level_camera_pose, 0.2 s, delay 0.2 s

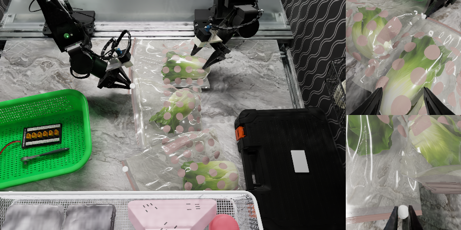R -154 667 393, 75 64 -17, -2 -24 -97, 15. L 94 625 469, -64 64 -43, -58 -3 82, 62. Camera 716, 0 92 38, 100 0 0
R461667348575564483498476403015 L524656367436564457442497582062

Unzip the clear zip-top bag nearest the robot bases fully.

R461669346575564486501478403010 L525659369439568460441495581063
